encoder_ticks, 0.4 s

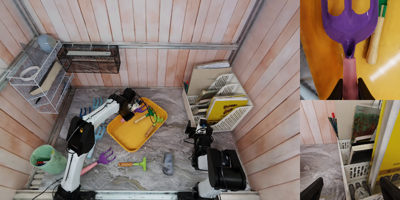R joints -4 91 12 71 4 0, 368 -344 126, 98 -14 -15, -15 -99 1, 89. L joints -28 131 112 -57 -3 22, 450 72 66, 24 -7 -97, -75 -65 -15, 22. Camera -82 -72 933, 61 1 -79, 1 -100 0
1997,3082,2185,2859,2096,2045,89,1729,3542,3328,1400,2011,2297,22

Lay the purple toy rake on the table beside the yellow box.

1997,3082,2185,2859,2096,2045,89,1760,3538,3515,1267,2021,2331,0
